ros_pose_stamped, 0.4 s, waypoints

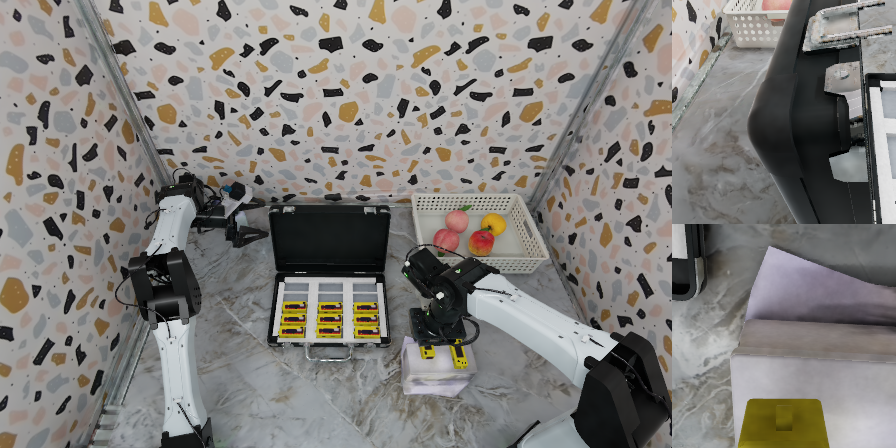R 223 -144 122, 3 6 -100, 6 -100 -5, 24. L 521 240 179, 22 -93 -30, -98 -20 -9, 94. Camera -126 47 873, 67 0 -74, 1 -100 0
right_pose: {position: {x: 0.2234, y: -0.1436, z: 0.1221}, orientation: {x: -0.999, y: -0.031, z: -0.017, w: 0.028}}
right_gripper: {position: 0.0244}
left_pose: {position: {x: 0.5208, y: 0.2401, z: 0.1788}, orientation: {x: 0.607, y: -0.530, z: 0.482, w: 0.345}}
left_gripper: {position: 0.0937}

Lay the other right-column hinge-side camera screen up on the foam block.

right_pose: {position: {x: 0.2188, y: -0.1520, z: 0.1112}, orientation: {x: -1.000, y: -0.019, z: 0.003, w: 0.001}}
right_gripper: {position: 0.0140}
left_pose: {position: {x: 0.5158, y: 0.2362, z: 0.1769}, orientation: {x: 0.613, y: -0.496, z: 0.476, w: 0.390}}
left_gripper: {position: 0.0943}
